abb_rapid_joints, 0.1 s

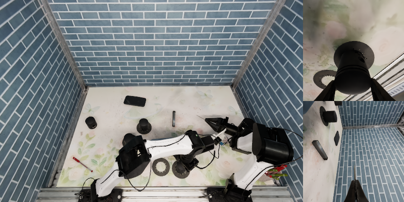R joints -19 102 26 75 -80 -91, 334 -245 158, 48 88 -1, 1 0 100, 2. L joints -72 127 109 -73 0 -18, 134 -96 74, -1 3 -100, -80 -59 -1, 56. Camera -130 62 889, 64 0 -77, -1 -100 0
T_ROB_R: MoveAbsJ [-18.6,102.5,26.1,74.7,-80.2,-91.3], vmax, fine, tool0;
T_ROB_R: g_MoveTo 1.8;
T_ROB_L: MoveAbsJ [-71.7,127.3,108.6,-73.2,0.1,-18.0], vmax, fine, tool0;
T_ROB_L: g_MoveTo 56.1;

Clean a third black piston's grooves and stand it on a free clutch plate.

T_ROB_R: g_MoveTo 0.0;
T_ROB_L: MoveAbsJ [-71.8,126.4,107.1,-71.5,0.4,-18.1], vmax, fine, tool0;
T_ROB_L: g_MoveTo 15.2;
